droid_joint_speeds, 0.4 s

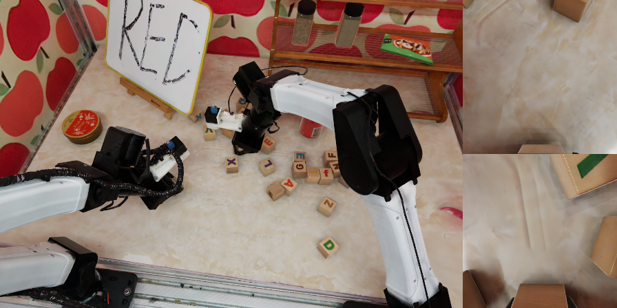R joints 37 133 105 -48 -14 -42, 375 33 19, 5 33 -94, 99 -15 0, 30. L joints -19 66 20 -7 16 20, 237 174 40, 45 -44 -77, -70 -71 0, 30. Camera -118 -8 695, 57 7 -82, 12 -99 0

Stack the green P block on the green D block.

[0.00, -0.15, 0.18, -0.30, 0.02, 0.10, 0.81, 0.00, 0.00, 0.00, 0.00, 0.00, 0.01, 0.81]
